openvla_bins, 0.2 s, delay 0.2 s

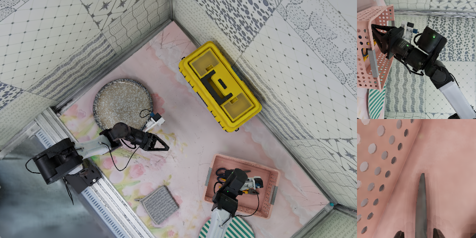R 267 243 1150, 48 -20 85, 14 98 15, 25. L -52 113 1023, 93 37 -2, 1 -9 -100, 88. Camera 1210, 0 -8 -100

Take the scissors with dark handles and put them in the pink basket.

126 127 96 128 128 128 83 128 128 128 128 128 128 255
